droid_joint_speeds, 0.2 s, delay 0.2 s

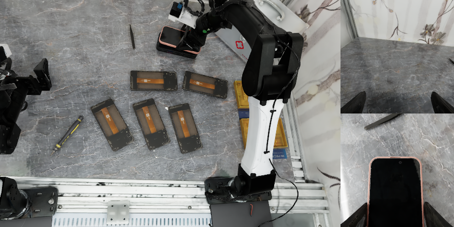R joints 5 138 117 -54 -29 -63, 512 -169 49, 16 50 -85, 95 -30 0, 74. L joints 1 93 12 68 4 -5, 366 294 98, 97 -7 -23, -5 -99 10, 94. Camera -8 10 707, 34 -17 -93, -6 -99 15

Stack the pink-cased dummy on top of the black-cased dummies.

[0.01, -0.02, -0.04, 0.06, 0.01, 0.04, 0.00, 0.00, 0.00, 0.00, 0.00, 0.00, 0.00, 0.00]
